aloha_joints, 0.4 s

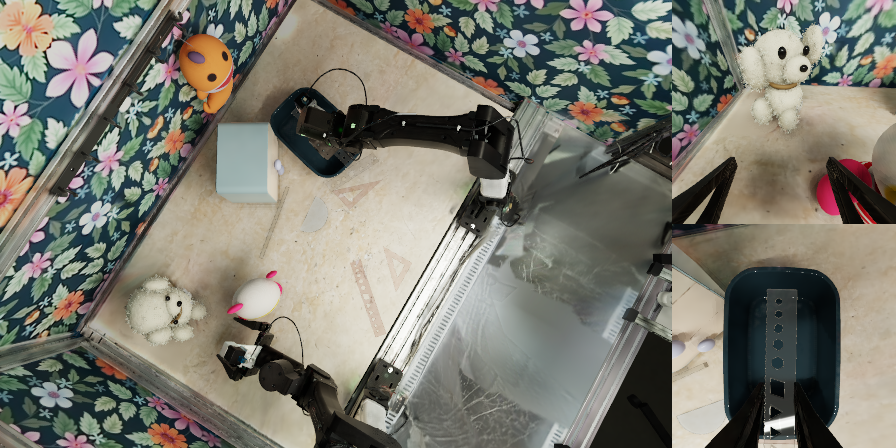R joints 18 113 92 -47 14 29, 450 -204 118, 40 -11 -91, -24 -97 1, 30. L joints 3 93 18 59 -4 0, 385 342 101, 95 13 -29, 12 -99 -3, 92. Camera 255 56 1088, 5 -9 -99, -86 -51 0
[0.054, 1.625, 0.310, 1.025, -0.065, 0.002, 1.00, 0.317, 1.968, 1.599, -0.826, 0.236, 0.506, 0.33]

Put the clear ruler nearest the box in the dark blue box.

[0.054, 1.625, 0.310, 1.025, -0.065, 0.002, 1.00, 0.285, 2.007, 1.643, -0.787, 0.210, 0.477, 0.27]
